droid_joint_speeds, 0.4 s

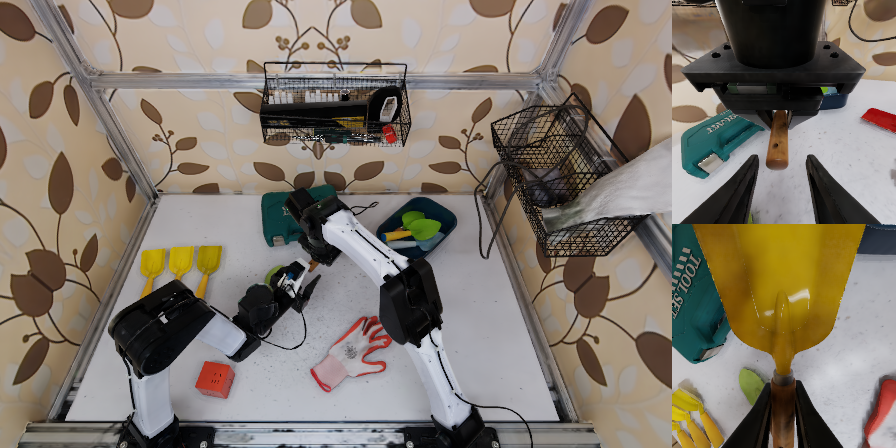R joints 38 132 125 -69 12 75, 418 -23 116, 32 0 -95, -60 -77 -20, 21. L joints -41 111 34 68 -6 11, 365 12 108, 81 -57 -13, -59 -78 -20, 53. Camera -132 -63 889, 64 1 -76, 0 -100 -1

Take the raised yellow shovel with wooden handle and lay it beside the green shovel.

[0.00, 0.01, 0.02, -0.02, 0.01, 0.00, 1.00, 0.00, 0.06, 0.08, -0.03, 0.01, 0.00, 0.43]
